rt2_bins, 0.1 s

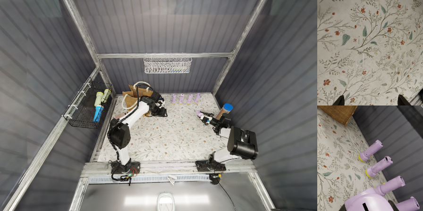R 352 -285 151, 72 67 -14, 54 -43 72, 35. L 334 24 177, 10 -52 -85, -39 -81 44, 55. Camera -133 62 875, 63 0 -77, -2 -100 -1

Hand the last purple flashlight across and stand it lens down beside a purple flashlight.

0 145 117 132 135 140 114 203 124 145 128 138 112 122 102
